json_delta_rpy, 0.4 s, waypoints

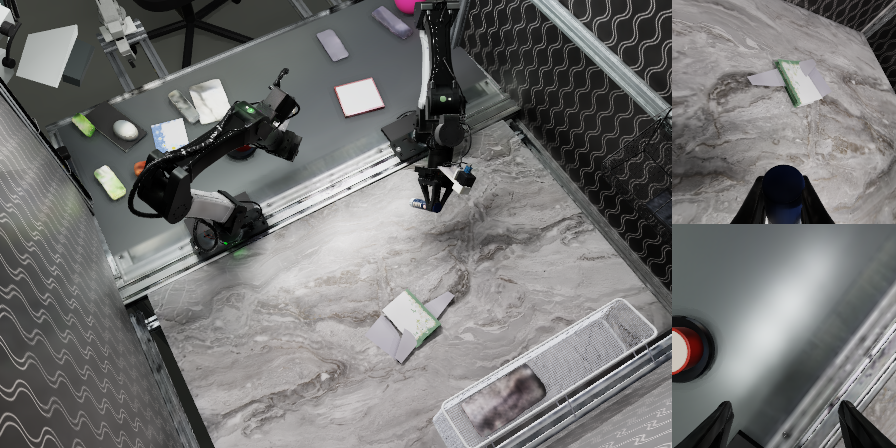R -99 -91 128, -24 32 -92, 79 61 1, 76. L 243 151 140, 66 -49 -57, -23 -85 46, 23. Camera 729 -393 1390, -40 22 -89, 49 87 0

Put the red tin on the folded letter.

{"right": {"position": {"x": -65.6, "y": -26.9, "z": -10.1}, "rotation": {"roll": -1.6, "pitch": -0.2, "yaw": 21.7}, "grip": 0.85}, "left": {"position": {"x": 23.2, "y": -11.6, "z": 61.9}, "rotation": {"roll": -7.6, "pitch": -19.9, "yaw": -6.7}, "grip": 0.18}}
